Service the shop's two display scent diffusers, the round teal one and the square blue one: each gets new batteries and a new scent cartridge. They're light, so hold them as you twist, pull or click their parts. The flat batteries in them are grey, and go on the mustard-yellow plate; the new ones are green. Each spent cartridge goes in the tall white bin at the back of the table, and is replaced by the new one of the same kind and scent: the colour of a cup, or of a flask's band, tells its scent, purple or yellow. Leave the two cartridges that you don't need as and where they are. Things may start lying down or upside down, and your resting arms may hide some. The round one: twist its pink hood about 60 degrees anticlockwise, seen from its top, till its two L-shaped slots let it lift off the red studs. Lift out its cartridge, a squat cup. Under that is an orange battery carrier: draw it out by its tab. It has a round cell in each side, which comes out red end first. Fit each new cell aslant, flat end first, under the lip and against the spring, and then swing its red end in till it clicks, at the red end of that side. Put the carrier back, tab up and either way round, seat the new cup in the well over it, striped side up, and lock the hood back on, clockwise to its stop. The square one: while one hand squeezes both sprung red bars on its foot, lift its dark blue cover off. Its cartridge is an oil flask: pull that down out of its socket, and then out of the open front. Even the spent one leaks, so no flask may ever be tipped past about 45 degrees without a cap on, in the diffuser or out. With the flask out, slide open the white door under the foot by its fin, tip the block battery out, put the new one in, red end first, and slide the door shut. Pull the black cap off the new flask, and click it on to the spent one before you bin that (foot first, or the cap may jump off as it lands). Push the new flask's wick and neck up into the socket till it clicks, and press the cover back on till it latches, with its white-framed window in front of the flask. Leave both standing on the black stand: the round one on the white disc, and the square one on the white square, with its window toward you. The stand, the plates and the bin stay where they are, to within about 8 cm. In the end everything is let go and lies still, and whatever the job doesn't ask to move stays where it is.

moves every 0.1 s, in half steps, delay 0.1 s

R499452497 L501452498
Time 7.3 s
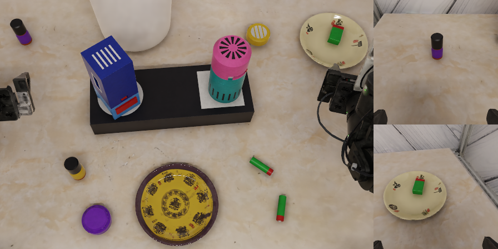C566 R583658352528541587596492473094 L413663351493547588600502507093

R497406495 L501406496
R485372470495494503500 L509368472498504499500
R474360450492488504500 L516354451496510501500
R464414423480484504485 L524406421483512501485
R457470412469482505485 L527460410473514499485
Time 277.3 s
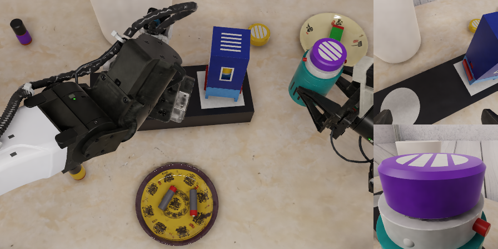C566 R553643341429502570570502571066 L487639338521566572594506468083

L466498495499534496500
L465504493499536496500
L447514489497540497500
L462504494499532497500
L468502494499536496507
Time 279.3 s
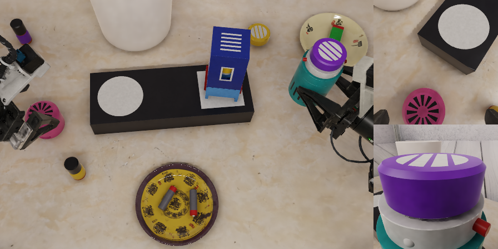C566 R553643341429502570570502571066 L434660334546579541565502424090

L482514492501532492500
L490512491501528490500
L489514494501524490500
L491512497499520489500
L496506499502518488500
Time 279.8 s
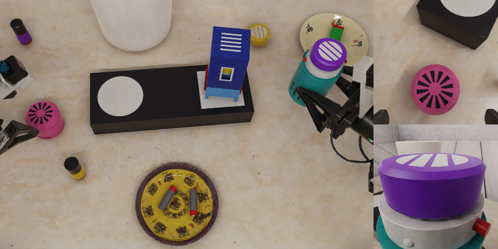C566 R553643341429502570570502571066 L426666333549580534556501417090

L499500502502514488500
L502498501502512488500
L504498501500512487500
L501500503501510485500
L502500501501510485500
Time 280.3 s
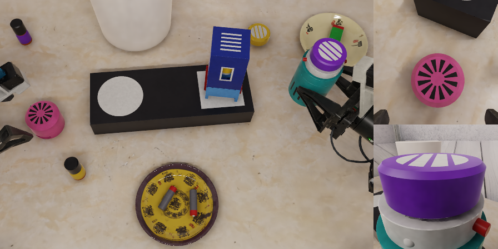C566 R553643341429502570570502571066 L423669332550581531551502414090

L504496499501508485500
L510490501501506485500
L513488504501506485500
L513488504501504485500
L514488502499504485500
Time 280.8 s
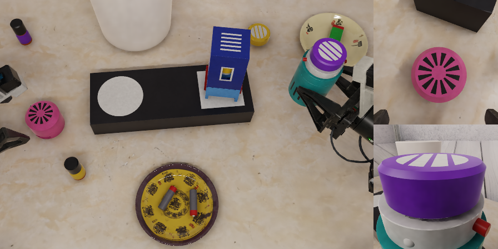C566 R553643341429502570570502571066 L421670332550581530549502413090

L514488502499504485500
L512490502500502487500
L511492499499502489500
L507496498500500494500
L504498499
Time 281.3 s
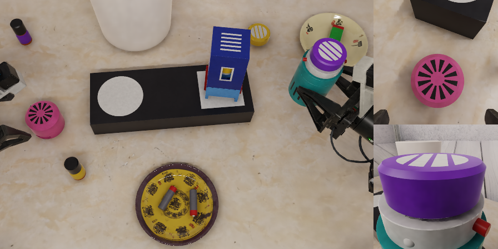C566 R553643341429502570570502571066 L423669332555578529548499412090

hold
hold
hold
L510516508
L521530513
L520530511
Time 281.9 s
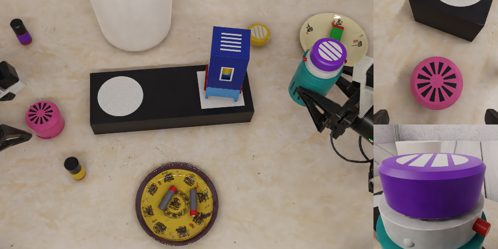C566 R553643341429502570570502571066 L423669333556577530548499412090

L525536508
L525536508
L524536510
L519530506
L515526505
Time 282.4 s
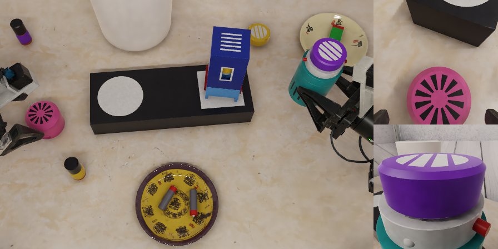C566 R553643341429502570570502571066 L427674335557577529547499412090

L511524504
L514526502
L515528501
L515528501
L515530501
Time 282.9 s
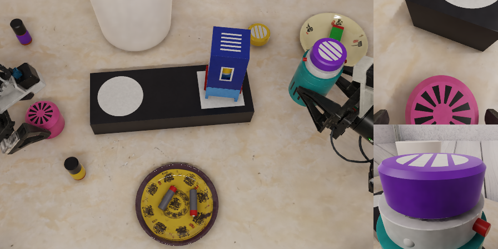C566 R553643341429502570570502571066 L429676337557576530548499412090

L511526499
L507520498
L503516497
L501516496
L502516494
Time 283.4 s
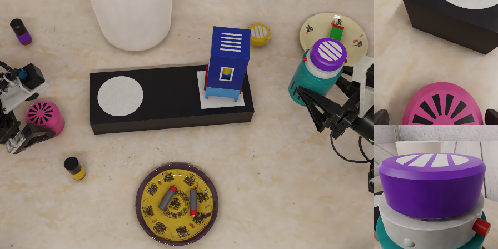C566 R553643341429502570570502571066 L431678338558576530548499412090

L502516494496500505500
L502514494
L499508496
L499504497
hold
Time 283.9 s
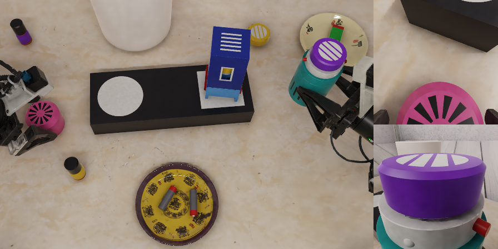C566 R553643341429502570570502571066 L431679337556577529548498412090

hold
hold
hold
L502498501500500500460
L500498500500500500460
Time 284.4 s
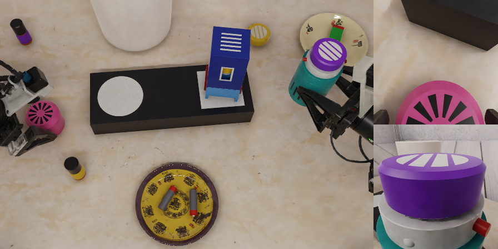C566 R553643341429502570570502571066 L431680337556578529548499412081

L500500500500500500460
L500498500500500500460
L500498500500500500460
L500498500500500500460
hold
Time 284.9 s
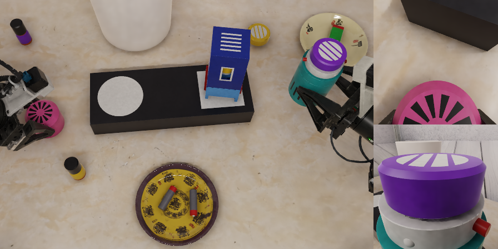C566 R553643341429502570570502571066 L431680337556578529548498412066

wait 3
R477506482499490497490 L500480500
R453514464498478493490 L500460500
R438518452497472491490 L500446500
R424522437495466490490 L517430493505500497490
R422526430493464489490 L533422488508500496490
R428530432491464489490 L544428481506500494490
R428532432490464491490 L555438468502498492490
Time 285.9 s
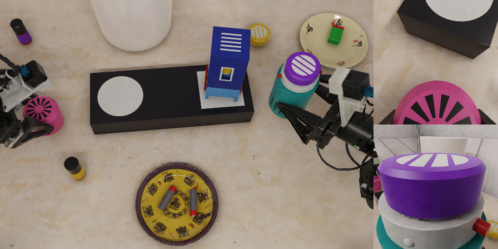C566 R542645334419505558558497581066 L434671335556578529548499412066

R428534432489464490490 L561450457497496491490
R428536430489464490490 L566450454497496489490
R430534426489464488490 L564446458499496489490
R430534426489464488490 L563446462499494489490
R431532427489464488490 L561448463499494489490
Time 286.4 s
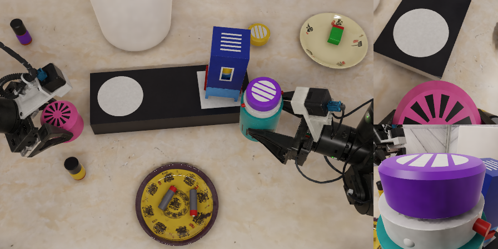C566 R528648324409512539539496592066 L446662327560575528546496412066

R433532429489464488490 L561450463499492489490
R434528432489464488490 L561450463499492489490
R436522439493466489490 L557450466501492490490
R435518441495466490490 L559448469501492490490
R435520441493466489490 L558448471501490490490
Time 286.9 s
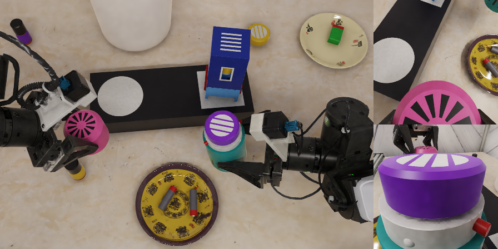C566 R514653312404520517517498599066 L460653318564572527546493411066

R437522441491466489490 L558448471501490490490
R459520457490478491490 L557446473503488491490
R483518474492488493490 L559446475504488489490
R499514485493494496490 L557444479506488489490
R501510490494496498490 L559438481508488488490
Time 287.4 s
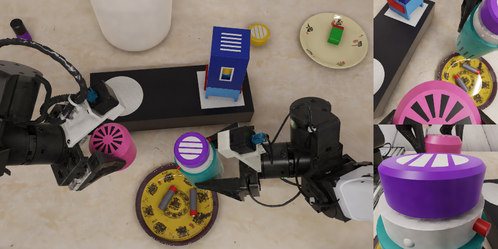C566 R504655305403525503502498600066 L472646309566571525545489412066

R501508490494496498490 L561432486509488486490
R501506490494496498490 L559426492511486485490
R501504490494496498490 L544428508514486484490
R501502492 L538428512516486484490
R500498494 L535430514516488484490
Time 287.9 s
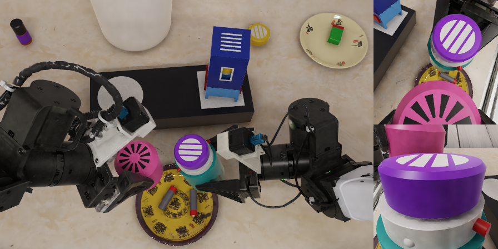C566 R504657304404526502502501600066 L483642300567571524547485413066

R499494496 L539430511516492484490
R499492497 L536432512516492482490
R499492497 L530436516516492484490
R499494497 L529440516516492484490
R499496497 L528438518516494484490
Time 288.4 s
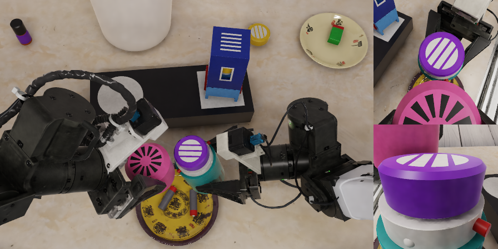C566 R504657304404527501501502600066 L488639298567570525548485414066

R500496500 L527440515516494484490
L527440515516494484490
L527442515516494484490
L523444520516496484490
L520444521516496484490
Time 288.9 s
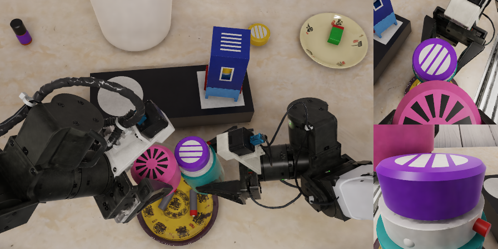C566 R504657304404526500501502600066 L490637296567569526549485414066

L520444521516498484490
L520444521516498484490
L520444521516498484490
L520446521516498484490
L518450521516498484490
L518460516513498485490
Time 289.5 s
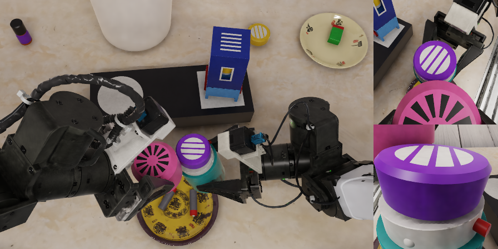C566 R505657304404526501501502600066 L490635297567569528550486415066

R497500497 L516464514511500487490
R497500497 L516466514511500487490
R497500497 L516466514511500487490
R496498494 L515472511510500489490
R496498492 L512482508507502492490
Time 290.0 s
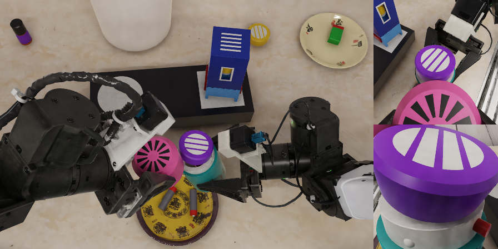C566 R505657305404527502503502600066 L491631298569565531551487415066

R496498492 L506502502
L492530491491502510490
R504500506 L487540487487502513490
R504502506 L485540487487500513490
R500500500500500500490 L500500500500500500490
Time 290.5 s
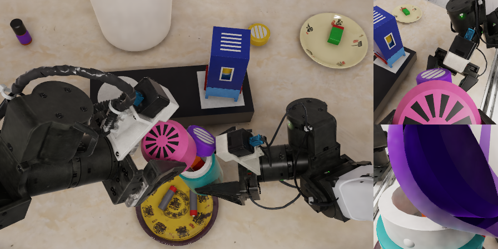C566 R504656303403526499500502600066 L494625301575556535549489414066

R500500500
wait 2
L497498497
L493496496
L489494494
L488490492
L484488491
L482484490
L486484491
L490484492
L491482495
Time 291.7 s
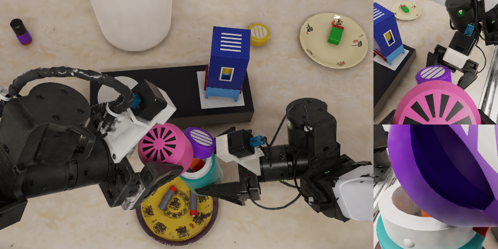C566 R504656303403525498499501600066 L493625300574558535549489414066

L492482498
L492482498
L493482496
L495484496
L496488499
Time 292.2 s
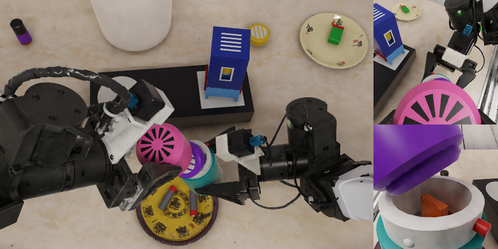C566 R504656303403525498499501600066 L493625299574558535549489414066

L498496499
hold
hold
hold
hold
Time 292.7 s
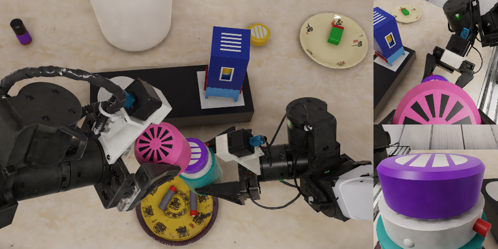C566 R504656303403525499499501600066 L493623299575557535549489413066

L498514499
L499524497498498499490
L497532497
L497536495
L498532499496498499490
L500526500
L500522500
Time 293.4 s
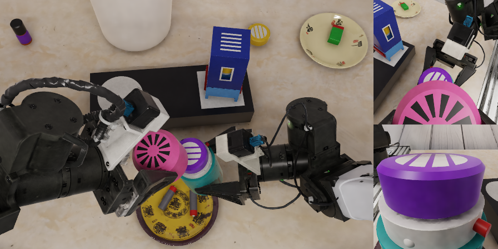C566 R504656303403525499499501600066 L492627298574558534549488414066

L501526498499496497490
L501520498
L502516501
L501510503
L501510503
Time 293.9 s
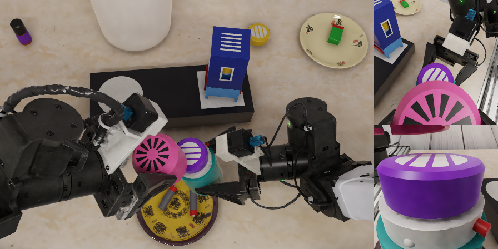C566 R504656303403526499499501600066 L491629298574557534550487414066

L501512503
L501512503
L501510503
L501504503
hold
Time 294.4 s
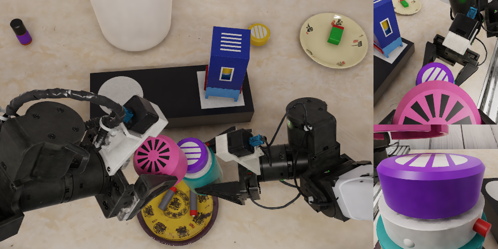C566 R504656303403526499499501600066 L491630298574557535550487415066

hold
hold
hold
hold
L518498510497506503490
L531494521497510503490
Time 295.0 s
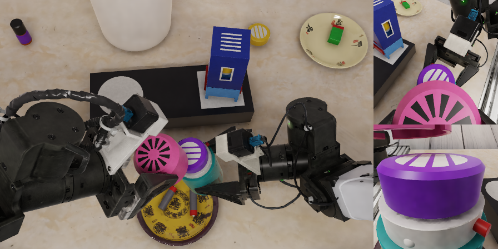C566 R504656303403526499499501600066 L492630298574557535551487415066

L534490524499512504490
L535482520502514501490
L532480517503512499490
L530484518503512499490
L526486517503510499490
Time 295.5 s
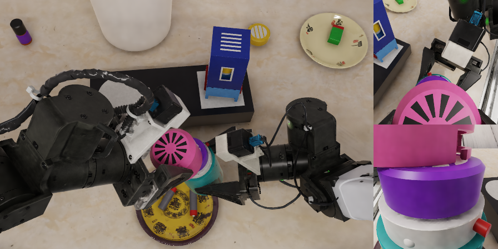C566 R504656303403526499499501600066 L498632301574560530547486413066

L519494513499504502490
L514500509496500505490
L513504506495496509490
L510506508494492513490
L509508505492490512490
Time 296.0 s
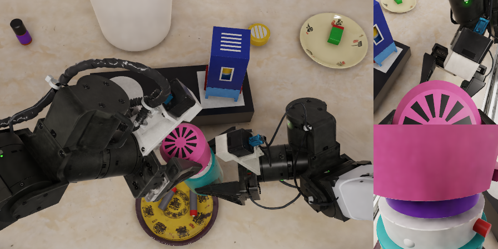C566 R504656303404526499499502600066 L501633303572562529547487413066

L504504506492492510490
L498502506496494507490
L499498504496496505490
L499494504
L501494503
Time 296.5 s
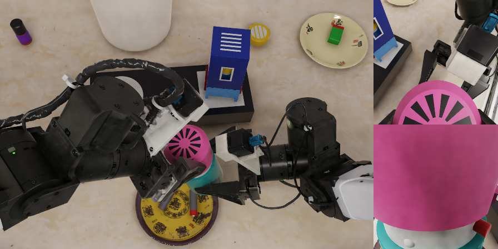C566 R504656303403526499499501600066 L501635303569566530550486415066

L501494503
L501496503
hold
hold
hold
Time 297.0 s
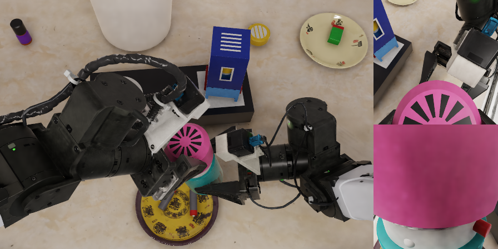C566 R504656303403526499499501600066 L501634304568567530551486415066

hold
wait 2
L501494503
L501490503
L501494503
L502502501499500502490
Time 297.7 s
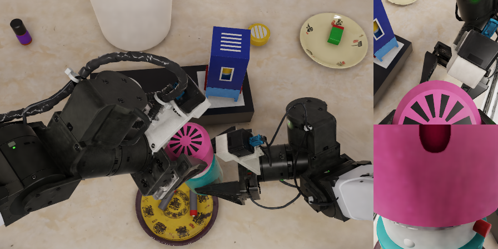C566 R504656303403526499499501600066 L502633304568567530551486415066

L502510501
L502512501498500506490
L503512499
L504512499
L503508499
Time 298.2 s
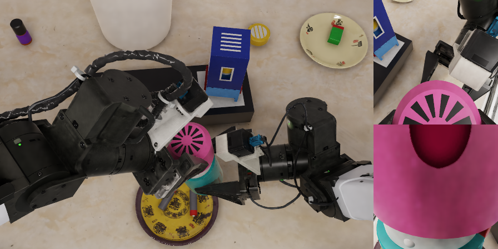C566 R504656303403526499499501600066 L502634304567568529551486415066

L503506499
L499506497
L495506496
L494506494
L490508492
L489510494501500498490
L489510494501500496490
L491510495504500495490
L491508497504500493490
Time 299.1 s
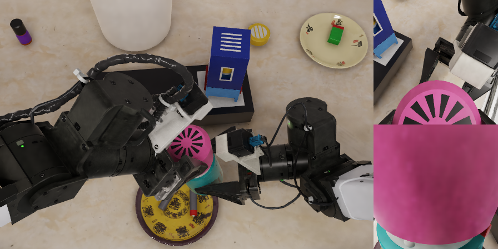C566 R504656303403526499499501600066 L502636304567569529551486415066

L493510496505500491490
L494510494504500493490
L497510491502500492490
L496512492502498492490
L497514495503498491490
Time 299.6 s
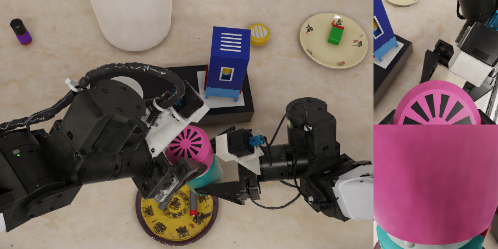C566 R504656303403526499499501600066 L502636304569565531551486415066

L499516497506500489490
L499512497505500491490
L500510500504500495490
R499494502 L498508499
R499494502 L498508499
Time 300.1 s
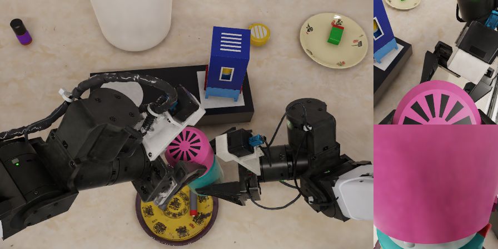C566 R504657303404527499500502600066 L502637303572562533551486415066

R497494501 L499508497
R498494499 L499508497
R497494501 L499508497
R498494499 L499508497
R498494499 L499510497
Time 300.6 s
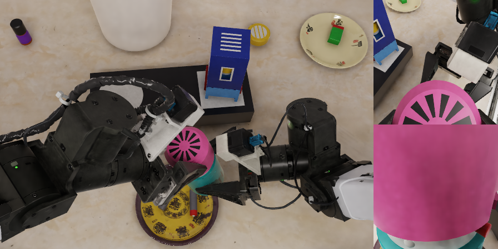C566 R504657303404527499500502600066 L502637304573560534551486415066

R498494499 L499510497
R498494499 L499508497
R498494499 L499508497
R498496499 L499506497
R498496499 L499506497
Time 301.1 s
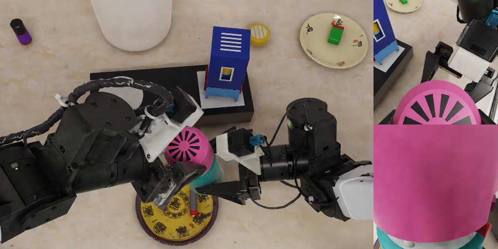C566 R504657303404526500500502600066 L502637304573560534551486415066

R498496499 L499506497
R498496499 L499506497
R498496499 L499506497
R498496499 L499506497
L499506497
L499506497
L499506497
L499506497
L501510498
L503516499
L503516499499504502490
L503516499499506502490
L501518498500510500490
R500496500 L501516496500512500490
R500496500 L503516497500514500490
R499496502 L503516497501516503490
L501510498502514501490
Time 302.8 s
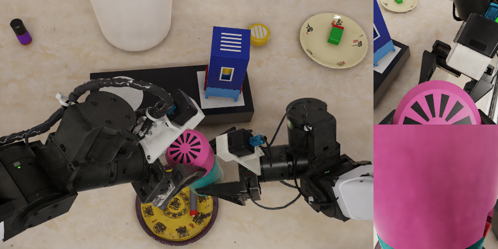C566 R504656303403526499499502600066 L502639303574560531547486413066

R503500505 L501504498504516499490
R503500505 L500504500504516499490
R501500504 L501504498504516499490
L501504498506516500490
L501504498506518500490
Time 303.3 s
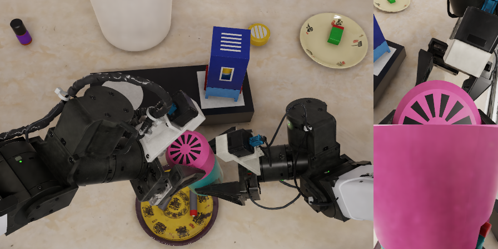C566 R504656303403526499499502600066 L502639303576559526542486410066

L501504498504514499490
L501504498504512499490
L501502496506524500490
L501502496511540499490
L502500494513554498490
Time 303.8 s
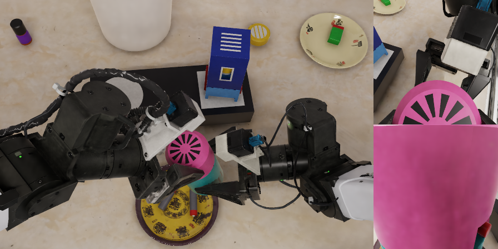C566 R504657303404527500500501600066 L502640303578558522536487408066

R501496498 L501496490515560499490
R499494496 L500492487516564497490
R499494496 L500492487516564497490
R497494495 L500492487516564495490
R497494495 L499494485516564495490
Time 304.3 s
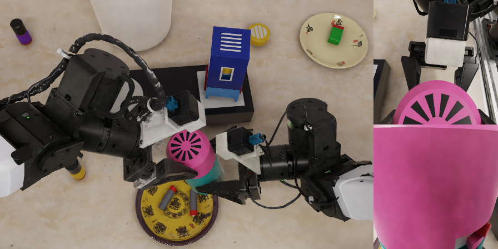C566 R504657304404527501502503600066 L502640304582557499505492400066

R497494497 L497492484517562493490
R497494497 L497494484517562493490
R497496497506498502490 L496494486515562492490
R498496499506498502490 L496494486515562492490
R498496499506498502490 L494494485515562492490
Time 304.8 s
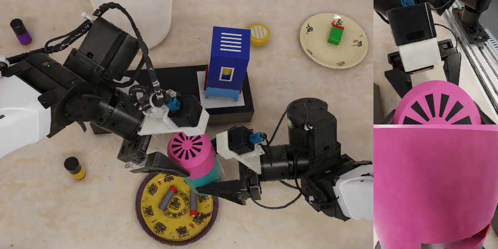C566 R504657304404527500501505600066 L503640304578557475470500405066

R496496499508498501490 L492492485514562490490
R497498497508498501490 L492492487512560489490
R497498497508498501490 L490492486511560491490
R497498497508498501490 L490492486507544492490
R497498491508494502490 L490492480505530491490
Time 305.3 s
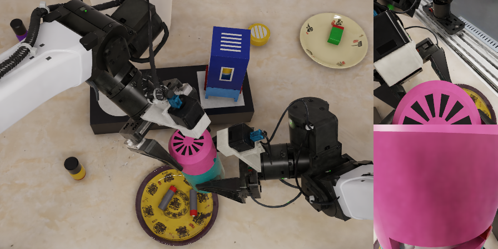C566 R505657306404528504505505600066 L503640306568559455441507420066

R494498479505486504490 L487486470503520491490
R495496475505484504490 L487480468501514492490
R495496475503486503490 L487476468500512494490
R495498475503486503490 L485470468497508495490
R495498477501486504490 L485464470496504494490
